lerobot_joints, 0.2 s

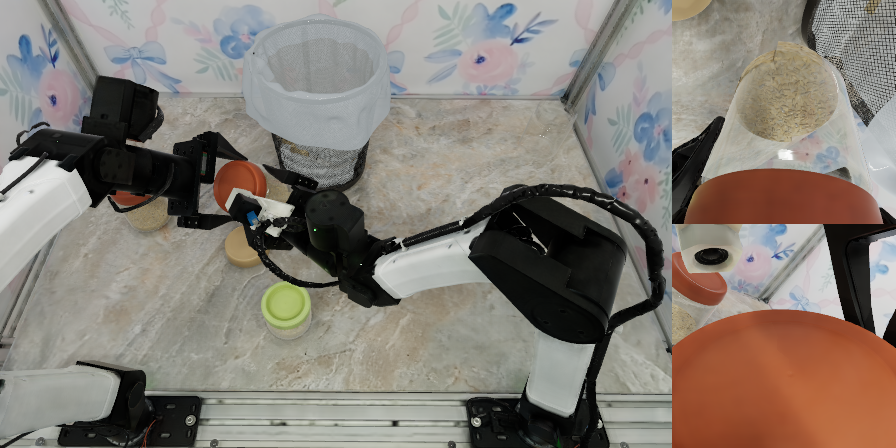R joints 58 108 52 51 12 -40, 308 124 173, 69 72 -9, 59 -49 65, 84. L joints -11 72 62 -43 34 -97, 292 151 206, 36 -65 -67, 85 -7 53, 87. Camera -121 -1 714, 56 0 -83, 1 -100 0
{"right_j1.pos": 58.2, "right_j2.pos": 108.1, "right_j3.pos": 52.4, "right_j4.pos": 51.0, "right_j5.pos": 11.9, "right_j6.pos": -39.6, "right_grip.pos": 90, "left_j1.pos": -11.2, "left_j2.pos": 71.7, "left_j3.pos": 61.7, "left_j4.pos": -43.4, "left_j5.pos": 33.8, "left_j6.pos": -97.0, "left_grip.pos": 93}

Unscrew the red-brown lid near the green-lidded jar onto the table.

{"right_j1.pos": 58.0, "right_j2.pos": 108.2, "right_j3.pos": 52.4, "right_j4.pos": 50.6, "right_j5.pos": 11.8, "right_j6.pos": -39.7, "right_grip.pos": 72, "left_j1.pos": -10.9, "left_j2.pos": 68.7, "left_j3.pos": 59.5, "left_j4.pos": -41.0, "left_j5.pos": 34.6, "left_j6.pos": -107.8, "left_grip.pos": 75}
